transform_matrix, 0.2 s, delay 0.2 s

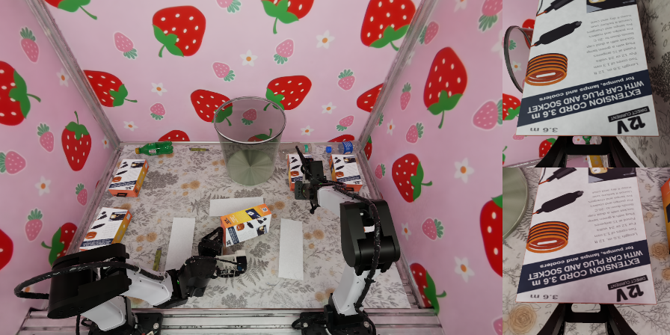R 445 -267 65, 60 0 -80, -2 -100 -1, 38. L 241 45 107, 94 -27 -22, -21 7 -97, 38. Camera -116 -57 885, 63 0 -77, -1 -100 0
right matrix: 0.802 -0.018 0.598 0.445 -0.023 -1.000 0.001 -0.267 0.598 -0.014 -0.802 0.065; gripper: 0.038
left matrix: -0.274 -0.213 0.938 0.241 -0.962 0.069 -0.266 0.045 -0.008 -0.975 -0.224 0.107; gripper: 0.038

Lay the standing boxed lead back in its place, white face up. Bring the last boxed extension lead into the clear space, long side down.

right matrix: 0.766 -0.031 0.642 0.455 -0.027 -1.000 -0.016 -0.273 0.642 -0.006 -0.767 0.074; gripper: 0.026
left matrix: -0.262 -0.205 0.943 0.240 -0.965 0.063 -0.254 0.052 -0.007 -0.977 -0.214 0.108; gripper: 0.026
